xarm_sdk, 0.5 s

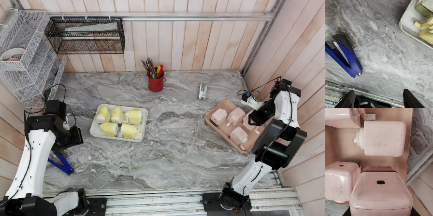R 326 -471 127, 15 10 -98, 59 -81 1, 54. L 217 330 168, 17 6 -98, 34 -94 0, 66. Camera -125 -12 932, 55 -3 -83, -4 -100 1
right.set_servo_cartesian([326.2, -471.4, 127.1, 179.6, -10.2, 36.4])
right.set_gripper_position(488)
left.set_servo_cartesian([216.6, 329.8, 167.6, 179.7, -10.4, 19.9])
left.set_gripper_position(597)

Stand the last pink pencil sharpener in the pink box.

right.set_servo_cartesian([334.9, -477.1, 80.1, 180.2, -10.1, 36.8])
right.set_gripper_position(124)
left.set_servo_cartesian([216.7, 329.9, 167.7, 179.8, -10.5, 19.9])
left.set_gripper_position(603)
